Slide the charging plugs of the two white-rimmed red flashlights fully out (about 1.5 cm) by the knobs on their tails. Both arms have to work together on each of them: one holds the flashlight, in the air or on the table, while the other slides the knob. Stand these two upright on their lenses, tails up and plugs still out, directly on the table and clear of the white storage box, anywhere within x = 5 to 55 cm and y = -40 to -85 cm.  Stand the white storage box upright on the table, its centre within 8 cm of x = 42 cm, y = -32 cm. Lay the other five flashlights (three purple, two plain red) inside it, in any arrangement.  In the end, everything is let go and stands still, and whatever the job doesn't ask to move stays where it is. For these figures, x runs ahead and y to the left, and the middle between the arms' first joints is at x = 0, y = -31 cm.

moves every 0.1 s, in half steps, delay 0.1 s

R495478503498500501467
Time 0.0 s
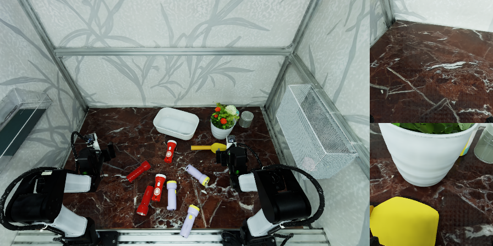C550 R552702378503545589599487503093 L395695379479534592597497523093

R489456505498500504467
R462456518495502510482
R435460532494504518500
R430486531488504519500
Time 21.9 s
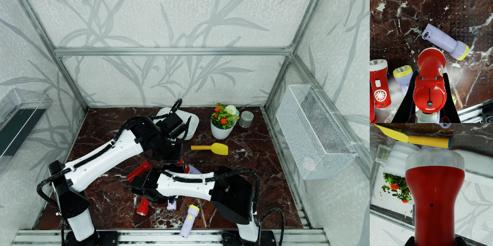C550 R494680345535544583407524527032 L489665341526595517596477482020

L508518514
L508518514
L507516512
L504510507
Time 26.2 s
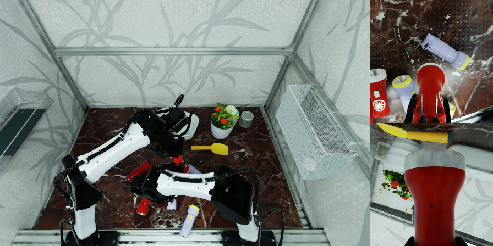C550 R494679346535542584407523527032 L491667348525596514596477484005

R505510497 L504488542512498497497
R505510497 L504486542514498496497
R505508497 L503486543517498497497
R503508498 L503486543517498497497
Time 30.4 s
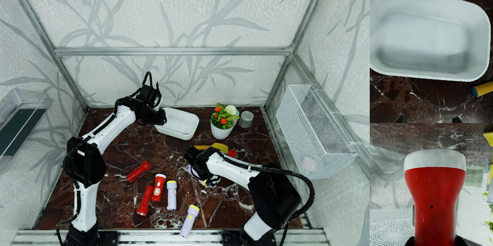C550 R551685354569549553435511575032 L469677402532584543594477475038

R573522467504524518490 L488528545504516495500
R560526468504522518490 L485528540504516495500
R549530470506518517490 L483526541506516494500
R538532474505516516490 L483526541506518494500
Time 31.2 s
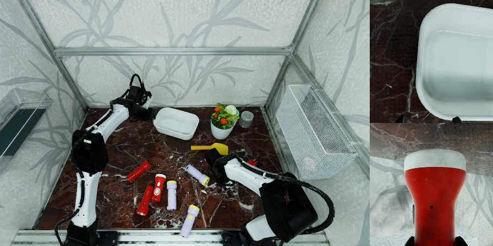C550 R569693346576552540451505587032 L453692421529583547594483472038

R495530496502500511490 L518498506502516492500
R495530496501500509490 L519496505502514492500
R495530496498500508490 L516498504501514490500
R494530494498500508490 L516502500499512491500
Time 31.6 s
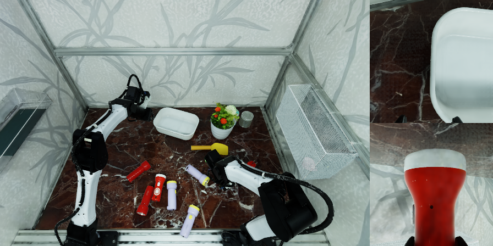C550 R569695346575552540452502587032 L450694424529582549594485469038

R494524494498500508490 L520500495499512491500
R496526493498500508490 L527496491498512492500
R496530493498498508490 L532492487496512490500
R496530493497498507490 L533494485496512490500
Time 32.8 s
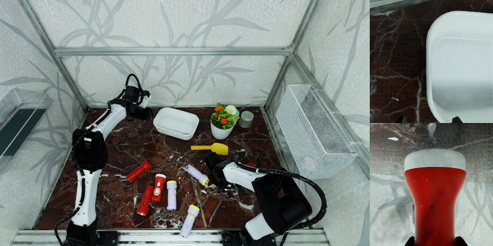C550 R569701346575552540452502588032 L451693424535581547592481465038

R496508493497500507490 L499504498
R497506495 L497502499
R498502497
hold
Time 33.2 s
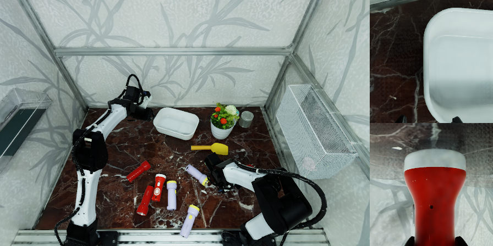C550 R569702346574554540452502587032 L451694424535581546592481465038

L497502502
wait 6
R500504500
R500510500
R500514500
R501518502
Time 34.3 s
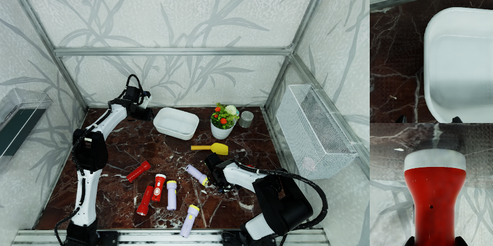C550 R569702345573555539452502587032 L451694424535581546592481465038

R498520504
R499522505
R499524505
R500500500
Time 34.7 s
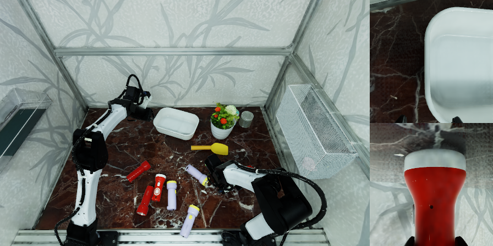C550 R569703345574554540452501587032 L451694424535581546592481465038

R500500500500500500490
hold
hold
hold
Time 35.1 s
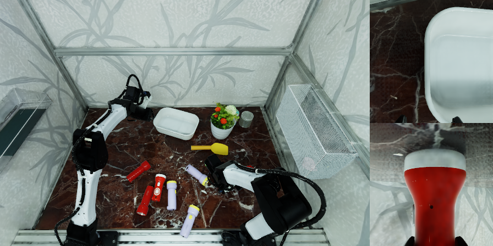C550 R569703345574554540452501588032 L451694424535581546592481465038

R500500500500500500525 L507518507
R500500500500500500525 L512540516
R500502500500500500521 L518562526
L525572529
R491494496 L527558528
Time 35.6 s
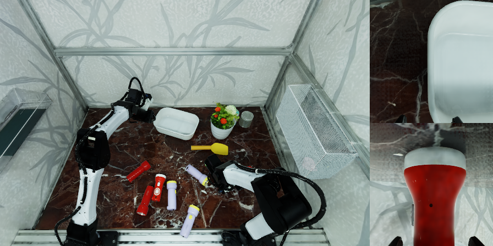C550 R569703345574554540452501588055 L452702426534582545592481465038

R483488492 L524540528
R466476483 L516518523505498497500
R452464480 L510514517
R442458470 L506508510503498498493
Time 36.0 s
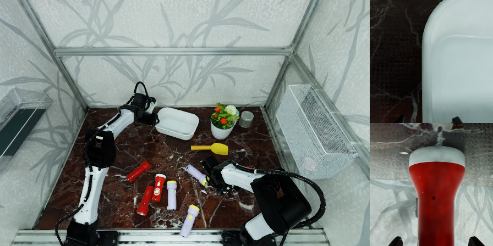C550 R566701344574554541451501587055 L456709429535582546591481464038

R442458458496504500500 L504506507502498499493
R456468454490508499500 L502504503
R457476444477508505500 L500506500498498501491
R452484438467508511500 L500506500498500501491
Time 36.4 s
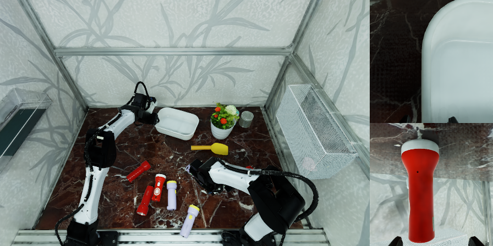C550 R555694341571555544449498586055 L456709430536581547591481464030

R451500436457504517505 L500508500498500501488
R458514439450504521505 L499508498497498499492
R463524440446500523500 L498508497497498499480
R458526443446496526500 L497510495497500499484
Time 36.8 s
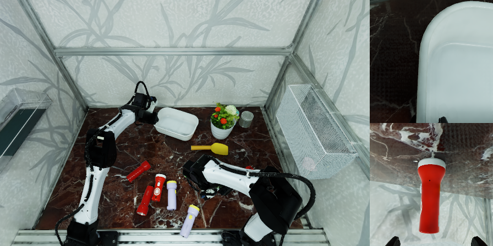C550 R548693334565568534450505586059 L457709431536580548591481464013

R449524447448490530500 L498512492497502502492
R442520447449486531500 L500512493497500502492
R435518448451484535500 L500502493497500502492
R433516447452482536500 L496492493
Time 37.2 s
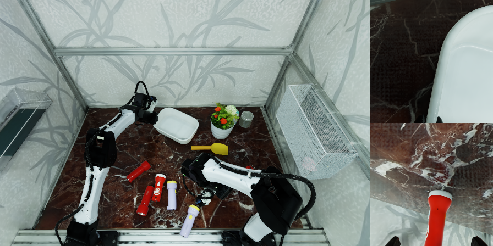C550 R541697327554582518446517582059 L457709431536580548591480464009

R431516448453480538500 L494472494
R428514451455480542500 L496452493
R422512454459478544500 L499422494498502501492
R419510456462478545500 L503392498503506498492
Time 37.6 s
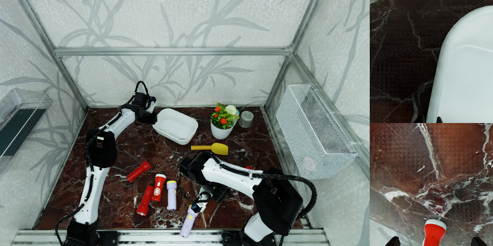C550 R534700321540592504437524574059 L456708429533583545592482466009

R434506465471482537500 L507396503507506496492
R432504466472482538500 L505404478507520496492
R427504465471480541500 L503426451501534497492
R419502460469476545500 L500438423498546497492
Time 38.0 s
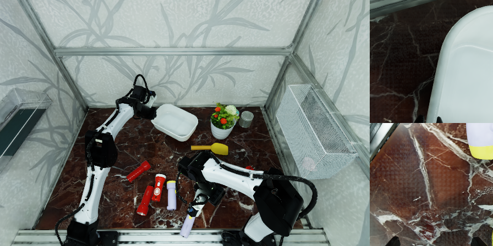C550 R526702316525596493428524565059 L456701429533584543591484463009

R415502456466474549500 L497418415505554492492
R415500456467474550500 L499396414513556487492
R415498456467474550500 L503384421521558480492
R433498464476480541500 L512392446522544479492
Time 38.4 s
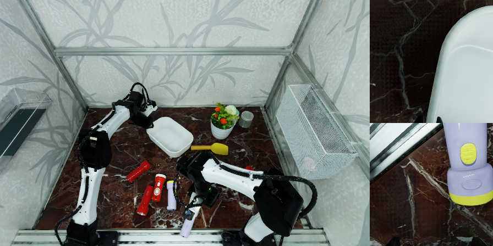C550 R517703311508598481418517555059 L452704414538589526582481445009

R441498465478482537500 L515424448522542479492
R444498466479482534500 L516454446521540478492
R454500467480484529500 L515462451518534480492
R461500470482486525500 L514466477521524480492
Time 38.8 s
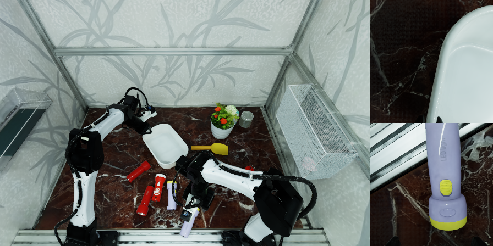C550 R511702308496597475413509548059 L452703405545587520571479433009

R467502473485488521500 L518458506525516480492
R471502476485490518500 L518458515525510480492
R475502478488492515500 L517452516522508482492
R480502482488494512500 L515460512517506485492
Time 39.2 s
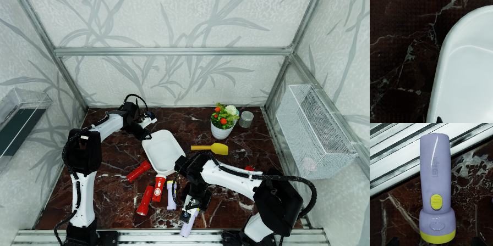C550 R507702306489595470410503543059 L452709400549585518564478427009

R485502483489494509500 L512468509513504487492
R488502484491496508500 L511474507512504488492
R489502486491496505500 L510480505511504491492
R489504486491498505500 L509486504511504491492
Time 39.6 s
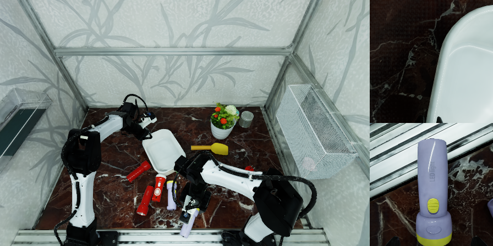C550 R506702305487594469409501542059 L452709401551584520563479426009

R491502489493498504500 L509492504509504492492
R495504491495498503500 L509498504507504493492
R497504495 L509502504506504494492
R498502497 L507502503507504496492
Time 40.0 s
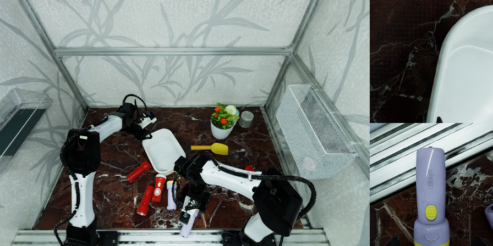C550 R505702304485593466409500541059 L452709401553582521563479425009

R500502500 L507502503507502496492
L504502502505502497492
L504502502505502497492
L504502502
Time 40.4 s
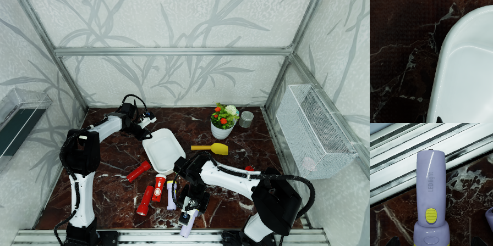C550 R504702303485593465409500541059 L452709401554582522563479425009

L504502502
L504502502
L504502502
R499520494 L504502502505502497520
R495540484 L504502502505502497520
R493562476 L504502502503502498516
R487570475 L503496501
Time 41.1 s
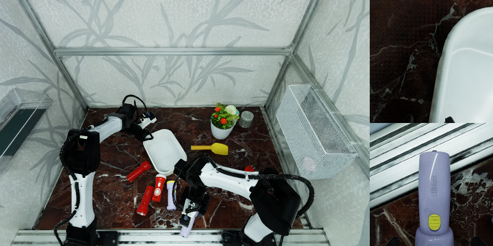C550 R505706301486592465408501540059 L452710401554581522562479425027

R481562484 L501470502
R476552491503504505500 L503446501
R477534500504504507500 L501418495
R480522503503504505500 L502390492
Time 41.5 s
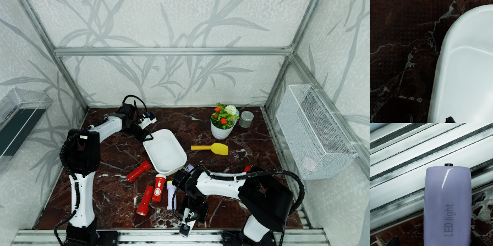C550 R505716297488592464408503539059 L452709401554582521562478425028

R485512502503504505500 L503382489507502500500
R488506500502504503495 L500370474508500502532
R492504498501504502495 L499364461509500504532
R495502499 L499366449508500505517
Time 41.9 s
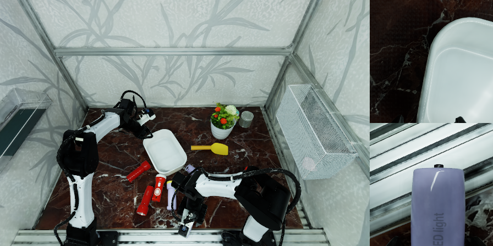C550 R503718298486593465408500539056 L452700399553583520563478425051

R496500498500504500493 L497376438506500506500
R499500498499504498493 L494388429504498507500
L491400424502498508500
R499500498499502498494 L486416412499498510500
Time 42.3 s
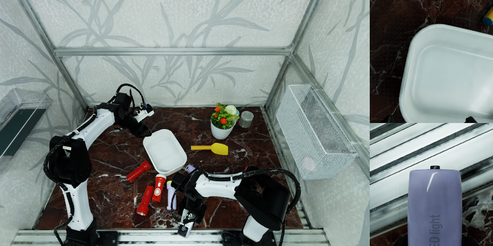C550 R503718298485593466408500540049 L452685392550584522563483424060

R499500498500500500494 L483426407499496510500
L482434405497496511500
R500500500500500500460 L478450403498496513500
R500500500500500500460 L476466402501496513500
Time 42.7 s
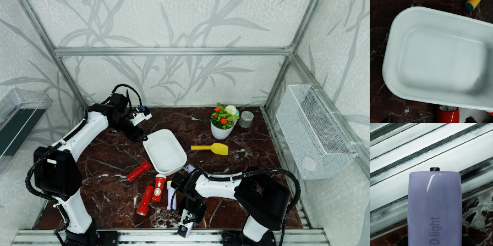C550 R503719297486593466409501540040 L450678379545587521563486424060

R500500500500500500465 L473482402501494513500
R500500500500500500465 L473502413501494513500
R500500500500500500465 L472516428506494513500
L472528440506494513500
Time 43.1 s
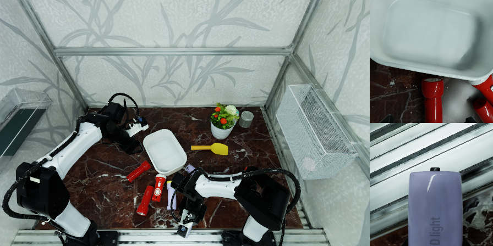C550 R503719297486593466409501541036 L446679364538590519564489424060

R500486500 L475536455509494511500
R500474500 L478538469512496509500
R500462500 L481542476513496506500
R497434502 L483542484515496505500
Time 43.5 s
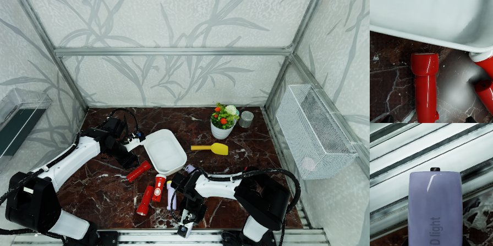C550 R503718297487593465409502541036 L442691354531594516566491425060

R493406507 L488540491515498505500
R493406507 L491526501516498504500
R493408516501504502490 L495514508517498501500
R494416525499508498490 L497504511516498500500
